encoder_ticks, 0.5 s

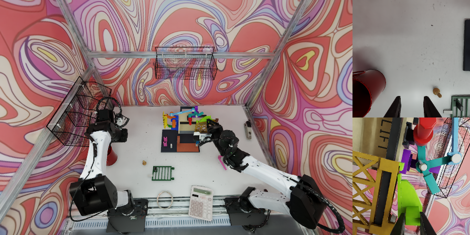R joints 37 68 38 26 22 -101, 352 -126 276, 97 24 -8, 3 23 97, 17. L joints 12 79 74 -62 7 11, 309 348 201, 40 -5 -91, -1 -100 5, 27. Camera -123 65 890, 64 -2 -77, -2 -100 1
2466,2822,2475,2346,2300,899,17,2189,2944,2889,1347,2126,2175,27

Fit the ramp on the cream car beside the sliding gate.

2488,2843,2473,2372,2333,908,15,2189,2944,2889,1347,2126,2175,28
